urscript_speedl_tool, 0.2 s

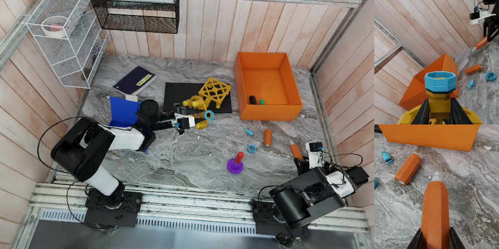R 446 826 346, -15 58 80, 98 0 18, 29. L 58 676 450, 98 -2 18, 15 67 -73, 22. Camera 894, 1 85 52, 100 -1 0

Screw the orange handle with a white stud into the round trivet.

speedl(in_tool([0.130, -0.167, -0.121, 0.59, -0.30, 0.61]), a=5) # right
rq_move(192) # right
speedl(in_tool([0.000, 0.000, 0.000, 0.00, 0.00, 0.00]), a=5) # left
rq_move(255) # left
